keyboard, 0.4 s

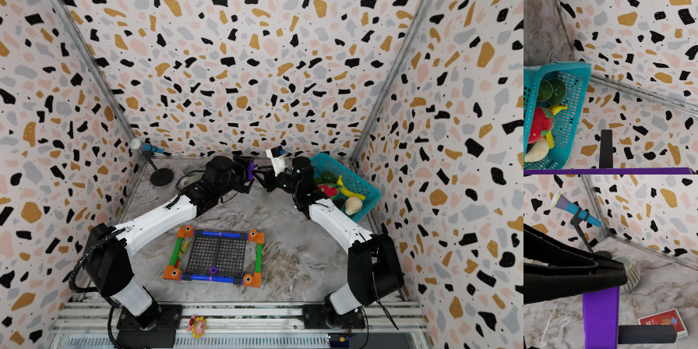R -7 596 520, -81 19 56, 59 30 75, 32. L -31 596 528, 57 33 76, 3 -92 38, 83. Camera 889, 1 76 64, 100 -1 0

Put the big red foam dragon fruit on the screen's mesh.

R> d49 r5 w8 k4 e6 l3 z42 L> d10 f20 s6 k5 e2 j5 x11
